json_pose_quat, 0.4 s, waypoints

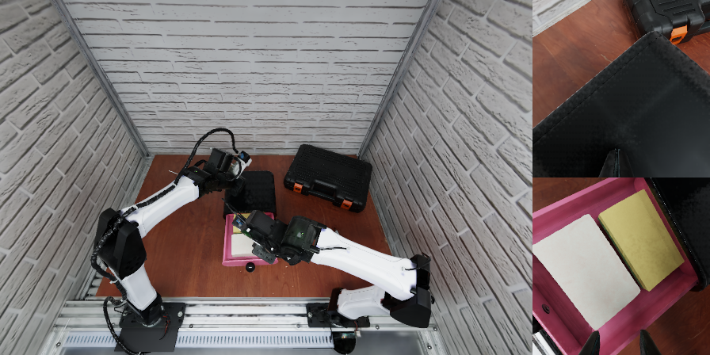R 169 -56 232, 45 26 -86, 83 -48 29, 26. L 412 27 201, 52 -44 -73, -65 -76 -1, 0. Camera -116 -56 882, 63 -1 -78, 0 -100 1
{"right": {"position": [0.169, -0.056, 0.232], "rotation": [0.009, 0.818, 0.508, 0.269], "gripper": 0.026}, "left": {"position": [0.412, 0.027, 0.201], "rotation": [0.124, 0.873, -0.322, 0.345], "gripper": 0.000}}

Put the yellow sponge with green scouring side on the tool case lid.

{"right": {"position": [0.202, -0.069, 0.244], "rotation": [-0.102, 0.627, 0.739, 0.226], "gripper": 0.020}, "left": {"position": [0.404, 0.033, 0.182], "rotation": [0.114, 0.886, -0.321, 0.313]}}
